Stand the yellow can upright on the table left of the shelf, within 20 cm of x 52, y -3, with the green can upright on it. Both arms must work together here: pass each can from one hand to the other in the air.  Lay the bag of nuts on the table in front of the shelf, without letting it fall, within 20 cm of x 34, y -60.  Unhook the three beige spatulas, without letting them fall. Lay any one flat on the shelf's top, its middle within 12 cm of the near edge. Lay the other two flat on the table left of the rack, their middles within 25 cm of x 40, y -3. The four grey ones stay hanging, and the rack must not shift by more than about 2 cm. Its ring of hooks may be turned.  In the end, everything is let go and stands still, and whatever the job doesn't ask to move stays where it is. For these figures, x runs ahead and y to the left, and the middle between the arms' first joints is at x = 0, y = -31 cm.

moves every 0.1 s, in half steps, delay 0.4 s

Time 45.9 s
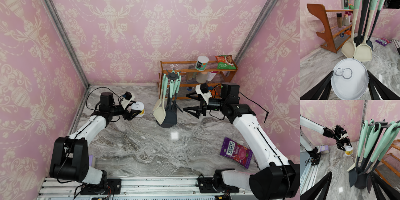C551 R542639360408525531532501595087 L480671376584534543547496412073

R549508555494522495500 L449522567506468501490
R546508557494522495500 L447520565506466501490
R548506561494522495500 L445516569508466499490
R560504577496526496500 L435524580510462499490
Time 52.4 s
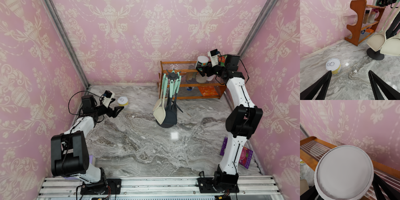C551 R581645438449533579584502554087 L452676385568534565570498428085

R500494498500500500486 L568454427504538496500
R499482490498498500486 L566454424504538496500
R496472481496496500486 L567456420502540496500
R493454475498494500486 L574452411503544494500
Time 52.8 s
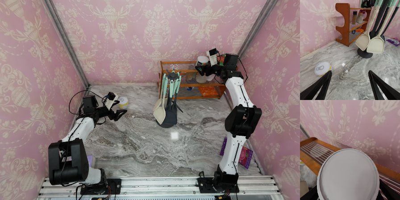C551 R579644439448532580584501554079 L459672376576535554559497419085

R492460477500494500486 L562456422503538494500
R482472456502486500493 L563456420503538494500
R471484433502478500493 L563456418501538494500
R463480408504472498493 L572450409501542494500
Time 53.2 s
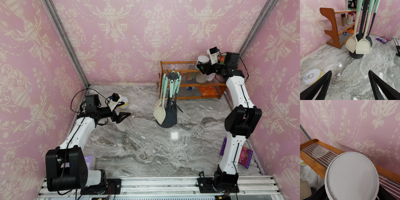C551 R579641438448533579584501554062 L467666368583535543547498412085

R465458412508474499490 L558454422503536492500
R463458410510472499490 L557454419501536492500
R461458408512470499490 L557456415501536492500
R457458395512468501490 L566450406501540492500
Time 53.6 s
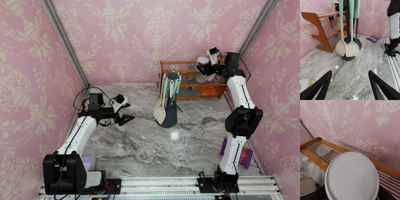C551 R577642434446535576582503557062 L475661360588535531534498406085

R463458410510472501490 L553454419501534492500
R463458410512472501490 L532464441501524492500
R460458403514470501490 L516478459499516492500
R455462389512466501490 L511484467499514492500
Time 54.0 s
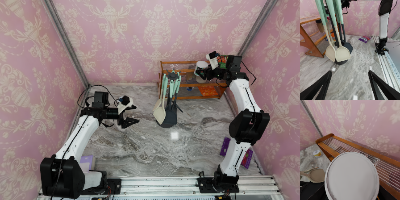C551 R573642423438536570576504565062 L483657352592535518520498402085

R461454408514472501490 L511482469501514492500
R460454405514470501490 L511482469503514490500
R456462399512468501490 L513480471503512490500
R451470386510466503490 L511484475501510492500
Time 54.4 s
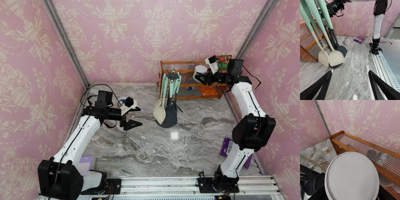C551 R569642412431537563569506572062 L487654347593536511513497401085

R458470403510470503490 L508488481501508494500
R456468403510470503490 L503496490
R454470399510468503490
R449478386508466505490
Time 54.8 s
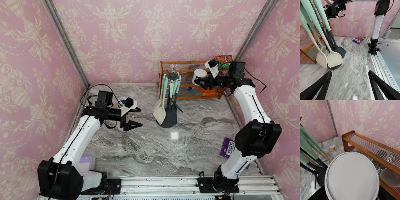C551 R564640401425536556561504579062 L488652345594534508510498401085

R460476403508470505490 L500504502
R458476403507470507490 L500504502
R454480401507470507490 L500504502
R445486390505466507490 L500504502
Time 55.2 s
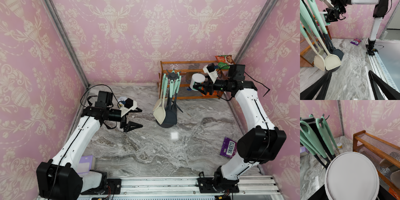C551 R559639390420536547552503585062 L489651343595531506507498400085

R454480405505472507490 L500504502
R453482409507472509490 L500504502
R449488406505472509490 L500504502
R440496397503468508490 L500504502
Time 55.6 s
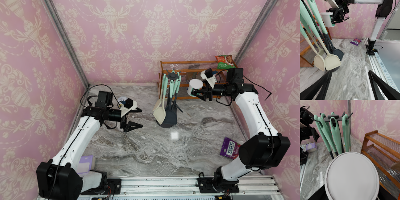C551 R554640379415537538542503591062 L489651343595531506507498400085

R453488415505474509490 L500504502
R452490421505474509490 L500504502
R446494424505474509490
R432502417505472509490 L500504502
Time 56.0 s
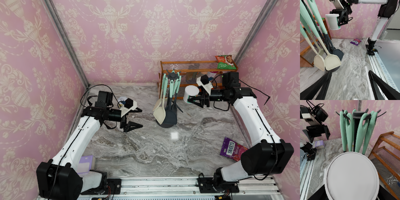C551 R546641369412537528531503595062 L489651343595531506507498400085

R451494433507478511490
R451496449507482509490
R444500460507484509490
R428512456507482509490
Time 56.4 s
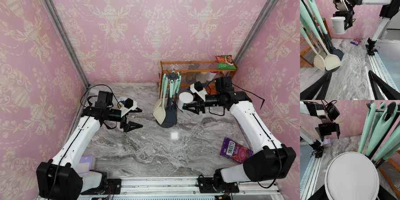C551 R538644359409537517520504598062 L489651343595531506507498400085

R447506464507486507490
R450502477509490507490
R444502482511492509490
R434516481507490507490
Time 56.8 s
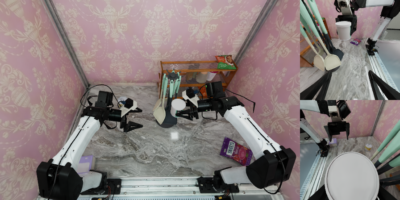C551 R528648351407536507509504599062 L489651343595531506507498400085

R446512482505490507490
R454508495505494507490
R462510496505496507490
R463512492505494507490
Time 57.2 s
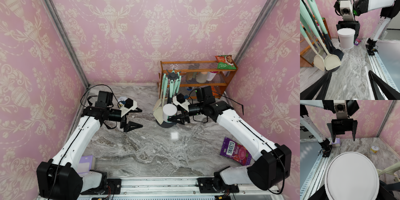C551 R518652347407536501502504600062 L489651343595531506507498400085

R467510491503494506490
R474504495505494507490
R479502494506496505490
R483500492504496504490
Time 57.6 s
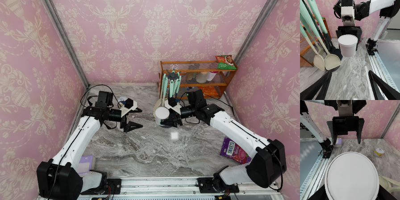C551 R510655346407536497498503600062 L489651343595531506507498400085

R483500492504496504490
R485502492504496504490
R485504492504496504490
R489500493504496504490
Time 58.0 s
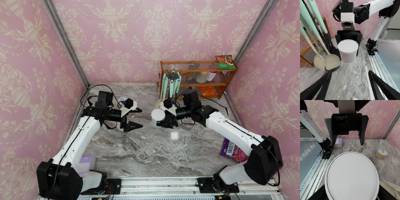C551 R506658345407535496496503600062 L489651343595531506507498400085

R495498493503496506490
R499496494501496506490
R501494494502496504490
R501494492
